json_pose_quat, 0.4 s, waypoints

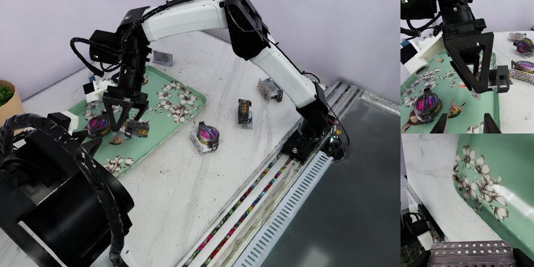R 340 66 108, -31 64 -70, 30 -63 -71, 75. L 331 156 146, 22 -96 -16, -97 -20 -12, 29. Camera -127 331 648, 43 -51 -75, -76 -65 1
{"right": {"position": [0.340, 0.066, 0.108], "rotation": [0.377, -0.899, -0.202, 0.088], "gripper": 0.075}, "left": {"position": [0.331, 0.156, 0.146], "rotation": [0.371, 0.565, -0.511, 0.531], "gripper": 0.029}}

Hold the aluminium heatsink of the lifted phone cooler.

{"right": {"position": [0.353, 0.073, 0.145], "rotation": [0.436, -0.881, -0.172, 0.064], "gripper": 0.034}, "left": {"position": [0.338, 0.142, 0.144], "rotation": [0.362, 0.563, -0.513, 0.537], "gripper": 0.030}}
